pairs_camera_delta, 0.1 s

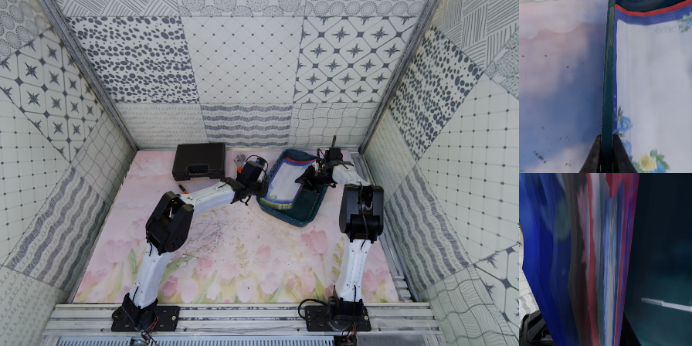R 170 41 1017, -64 19 74, 62 70 35, 23. L 17 55 1012, 42 0 91, 89 19 -41, 8. Camera 890, 0 -62 -78

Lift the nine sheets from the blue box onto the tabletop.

R: position x=+0 y=+2 z=+2 rotation rx=-0.6 ry=+0.0 rz=+0.1 grip=-9 | L: position x=+0 y=+0 z=+0 grip=-5
